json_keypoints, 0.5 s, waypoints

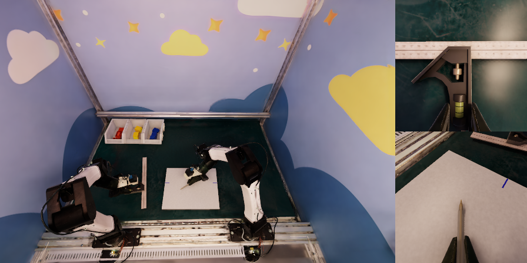R 242 -24 28, -42 66 -62, 84 54 0, 7. L 212 300 33, 10 -45 -89, -99 -16 -3, 27. Camera -156 -26 891, 67 -5 -74, -4 -100 3
{"right": {"points": [292.4, -102.8, 102.5, 230.2, -31.2, 27.8, 252.9, -16.5, 27.9]}, "left": {"points": [200.3, 354.3, 139.2, 188.8, 296.7, 32.0, 234.8, 304.1, 33.2]}}

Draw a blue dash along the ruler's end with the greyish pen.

{"right": {"points": [292.6, -101.9, 102.5, 232.9, -28.6, 28.0, 249.6, -17.6, 28.0]}, "left": {"points": [203.0, 353.2, 131.5, 205.9, 289.8, 29.2, 225.6, 293.4, 29.4]}}
